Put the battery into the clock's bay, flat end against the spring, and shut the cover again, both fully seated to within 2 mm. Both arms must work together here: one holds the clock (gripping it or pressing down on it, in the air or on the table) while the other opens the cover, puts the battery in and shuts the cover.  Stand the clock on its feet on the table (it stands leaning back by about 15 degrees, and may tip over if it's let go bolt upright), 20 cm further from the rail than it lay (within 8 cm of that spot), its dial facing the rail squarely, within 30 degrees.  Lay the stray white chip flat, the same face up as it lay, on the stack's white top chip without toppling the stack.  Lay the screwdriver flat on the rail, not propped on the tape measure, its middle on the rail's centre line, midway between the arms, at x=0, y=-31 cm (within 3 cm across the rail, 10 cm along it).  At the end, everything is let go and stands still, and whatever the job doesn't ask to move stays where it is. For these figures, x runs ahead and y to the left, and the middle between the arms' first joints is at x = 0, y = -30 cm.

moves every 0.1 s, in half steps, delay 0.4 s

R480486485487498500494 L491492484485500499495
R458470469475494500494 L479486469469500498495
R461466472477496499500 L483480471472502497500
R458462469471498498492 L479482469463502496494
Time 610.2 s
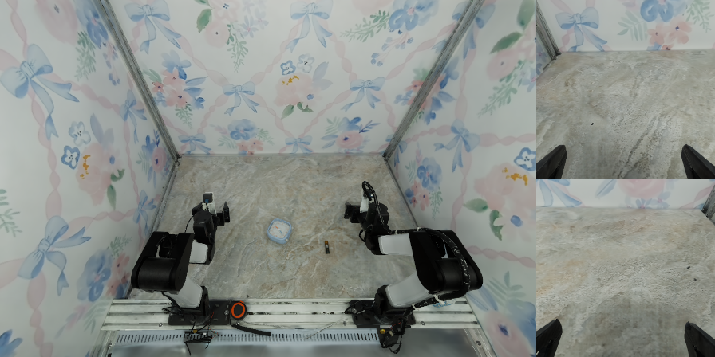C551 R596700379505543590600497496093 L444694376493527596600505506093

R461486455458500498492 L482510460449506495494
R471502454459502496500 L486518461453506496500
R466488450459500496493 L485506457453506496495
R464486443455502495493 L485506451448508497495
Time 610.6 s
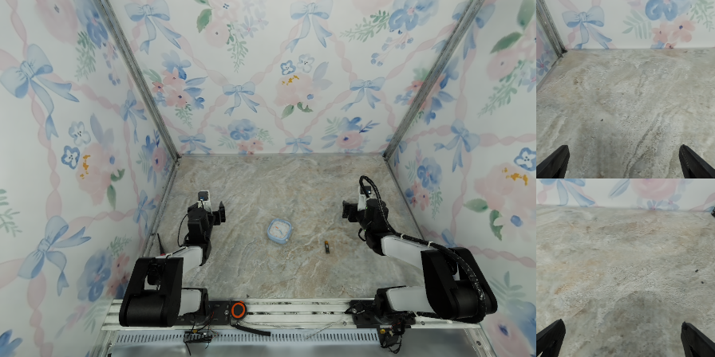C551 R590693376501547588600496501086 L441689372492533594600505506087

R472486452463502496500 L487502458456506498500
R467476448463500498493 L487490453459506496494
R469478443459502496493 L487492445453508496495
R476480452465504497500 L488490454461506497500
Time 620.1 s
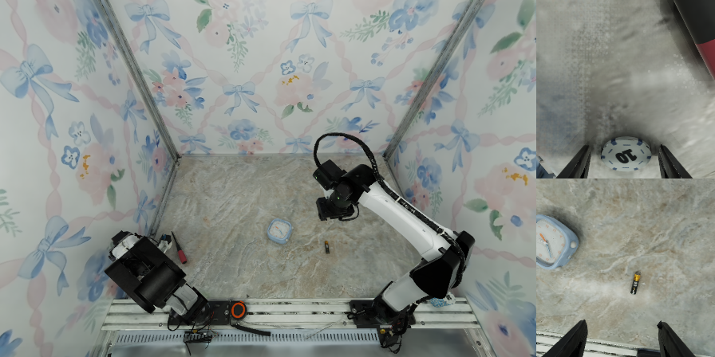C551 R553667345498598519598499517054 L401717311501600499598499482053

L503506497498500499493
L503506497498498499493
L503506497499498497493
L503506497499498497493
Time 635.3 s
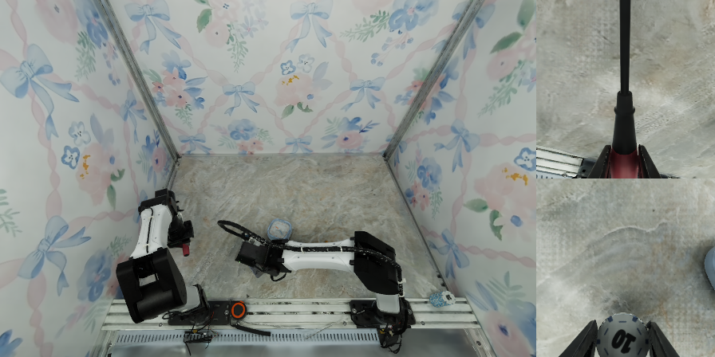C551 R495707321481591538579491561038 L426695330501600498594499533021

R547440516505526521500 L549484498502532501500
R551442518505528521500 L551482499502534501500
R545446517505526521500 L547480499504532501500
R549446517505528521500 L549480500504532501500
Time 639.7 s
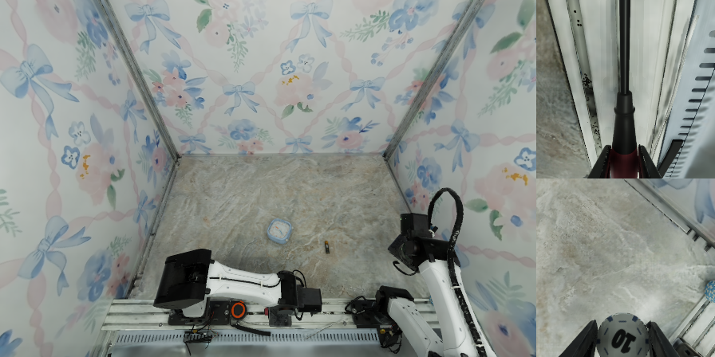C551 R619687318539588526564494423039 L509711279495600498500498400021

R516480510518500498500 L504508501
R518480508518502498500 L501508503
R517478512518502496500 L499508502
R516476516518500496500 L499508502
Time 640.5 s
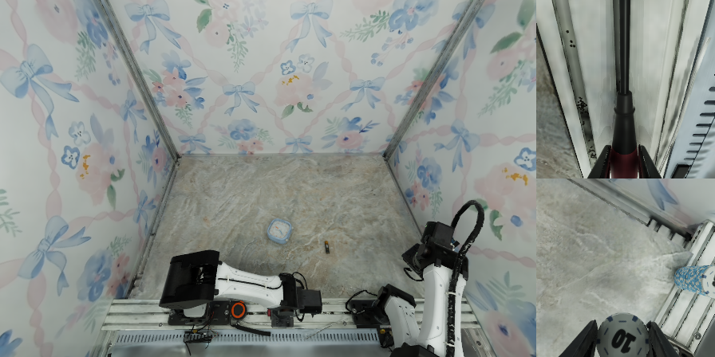C551 R627688308541590517549494413039 L512715279499600498500498400021

R512476527522494493500 L499502502502500501519
R509476530522492493500 L499502502502500501519
R508474532522492491500 L500500500500500500512
R510472533522494491500
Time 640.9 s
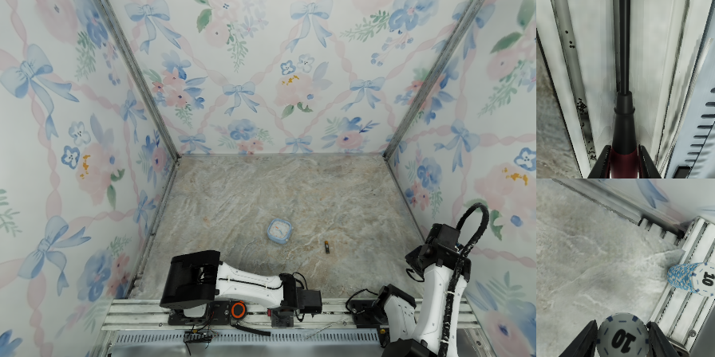C551 R629688306541590514545493411039 L512715279499600498500498400021

R510472533520494490500 L501496498
R509476529518496491500 L501496498
R507480522513496494500 L501496498
R506484515510498495500 L501496498
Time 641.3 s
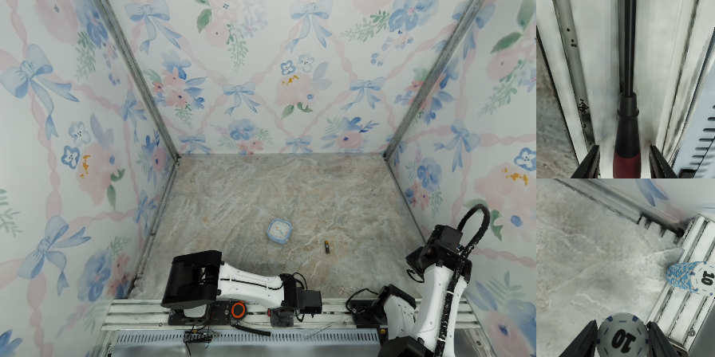C551 R629689306540590515546494411039 L512716279498600499500499400039

R504488508 L501496498
R502492505
R502494501
R500494500
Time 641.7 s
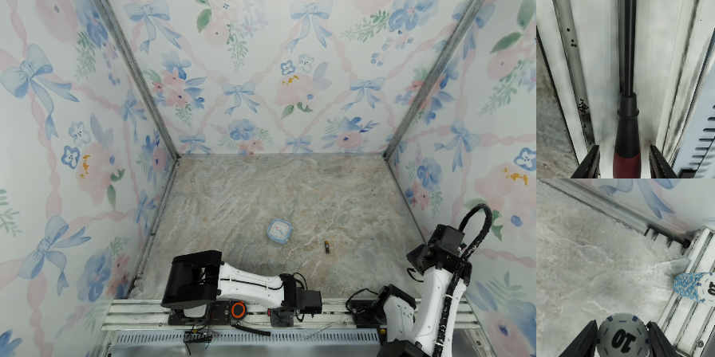C551 R630687309543588522547499412039 L512716279498600499500499400039

R500496500
hold
hold
hold
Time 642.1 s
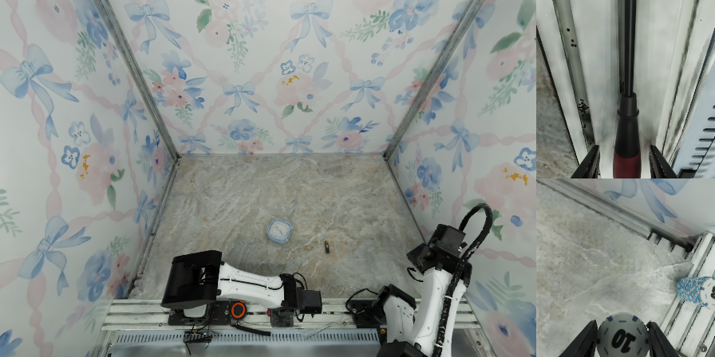C551 R630686310543587524548500412039 L512716279498600499500499400039

hold
hold
hold
hold
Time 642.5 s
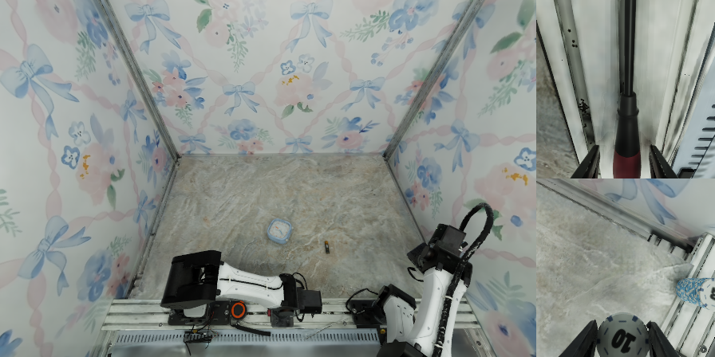C551 R630686310544587524548500412039 L512716279499600499500499400039

L498470499
L498440499
L503414499
L507426498
L502428505499492502500
L495430509498482506500
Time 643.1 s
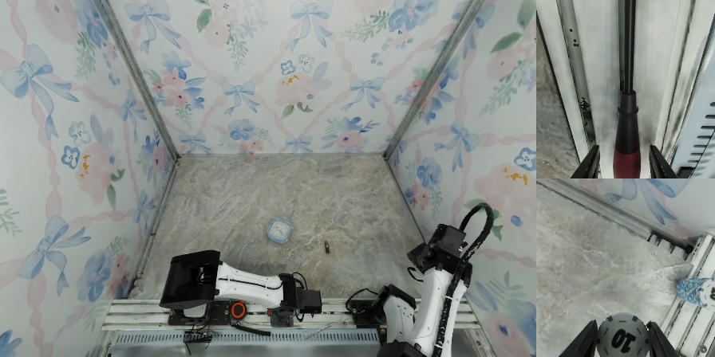C551 R630686310544587524548500412039 L512714279498600499500499400039

L498430512498478506500
L502440518497466503506
L504456527495456502506
L502474530494448504507
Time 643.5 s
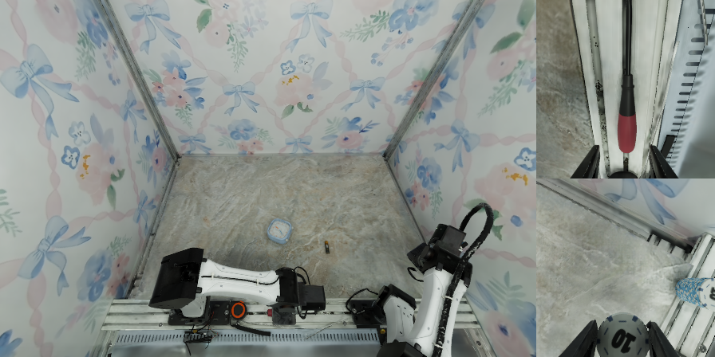C551 R630686310544587524548500412039 L513703280501600499501499400039

L509484530493444502500
L513492530493442502506
L517498531493442502500
L518502534495442502506
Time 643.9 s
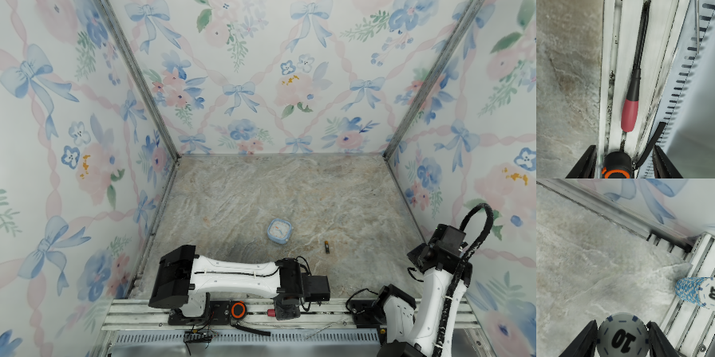C551 R630686310544587524547500412039 L514694283501600498516498401045

L518506534495442502500
L517506536493442502506
L519504536494442500500
L519504538494442500506
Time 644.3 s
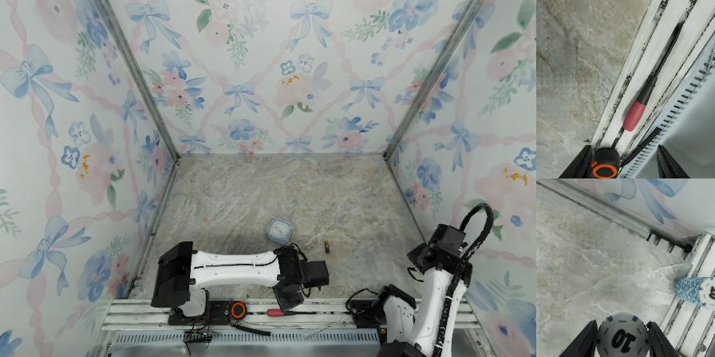C551 R630686310544587524547500412039 L515692288502600496542495410053

L521506539494442500500
L521506539493442502506
L522506541494440500500
L522506541494440500506
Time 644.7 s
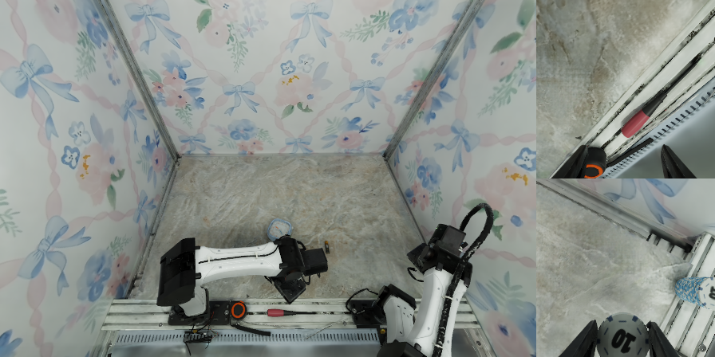C551 R630686310544587524547500412039 L515692293503600494566494425060

L519506543494442500500
L519506543494442500505
L519508544494442500500
L517508544494442500506
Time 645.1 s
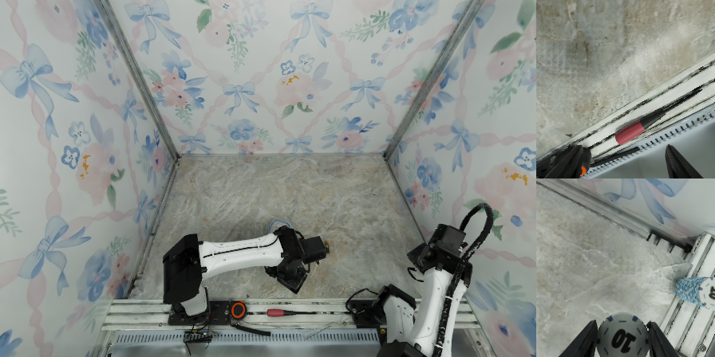C551 R630686310544587524547500412039 L516693299504600492584492446067

L516508546494442500505
L513508547493442502506
L513508547493440502500
L511508548493440502506
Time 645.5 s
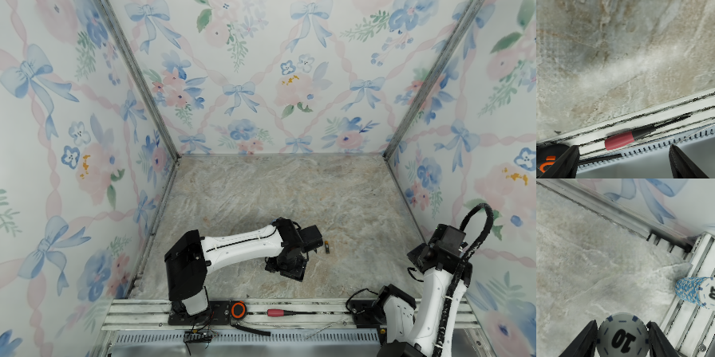C551 R630686310544587524547500412039 L517693305506599491596491472073

L510508546493442502500
L509508548491442501506
L508508549492442499500
L506510551491442501506
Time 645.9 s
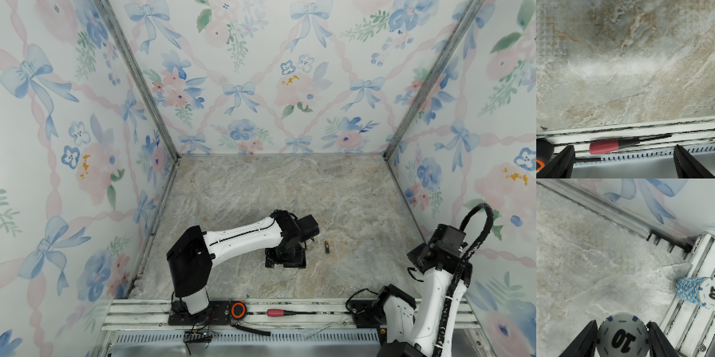C551 R630686310544587524547500412039 L517693311509599490600491500080

L505510548491442501500
L507510549491442501500
L504510550491442501500
R514500477499512502500 L501510551491442501500
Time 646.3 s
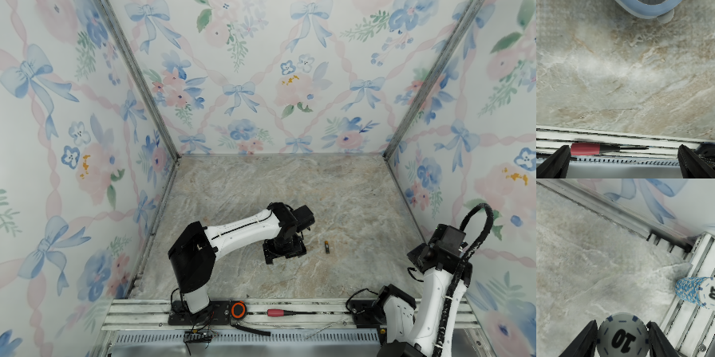C551 R630686310544587524547500412039 L516694318511599489596492528088

R526500456499524502500 L500510551489442501500
R533502440499532502500 L500510551489442501500
R530502438499528502500 L499512552489442501500
R529506440499524502500 L504514556489442501500
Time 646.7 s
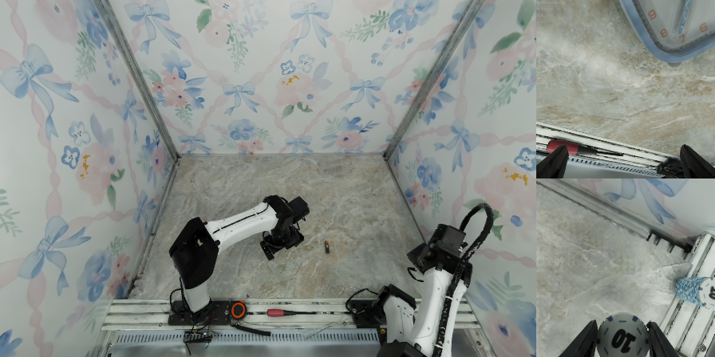C551 R630686310544587523547500412039 L516694324514598489584494553090

R528508444499522502500 L507516560489442502500
R516508465499510502500 L512514546491458501500
R512508483499502502500 L522516541493470502500
R511508491501498503500 L528516535494482500500
